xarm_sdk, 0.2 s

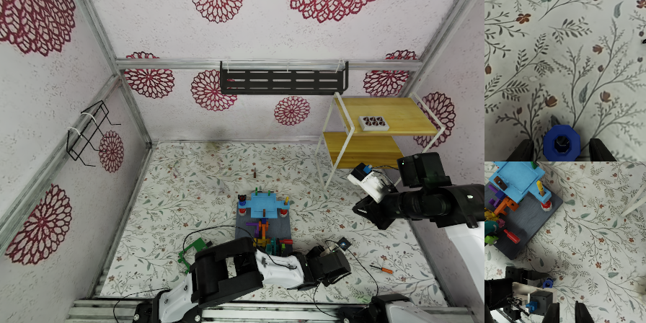R 228 -230 285, 41 32 -86, 62 -78 0, 15. L 169 -203 32, 43 -56 -71, -80 -60 -1, 42. Camera -74 76 833, 65 2 -76, 2 -100 -1
right.set_servo_cartesian([227.5, -229.5, 285.5, 180.0, -31.2, 38.4])
right.set_gripper_position(142)
left.set_servo_cartesian([169.1, -203.3, 32.0, -178.8, -44.7, -54.3])
left.set_gripper_position(390)

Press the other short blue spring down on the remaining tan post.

right.set_servo_cartesian([227.2, -229.4, 285.5, 180.0, -31.2, 38.4])
right.set_gripper_position(138)
left.set_servo_cartesian([172.5, -208.6, 37.2, -179.9, -45.2, -53.6])
left.set_gripper_position(394)
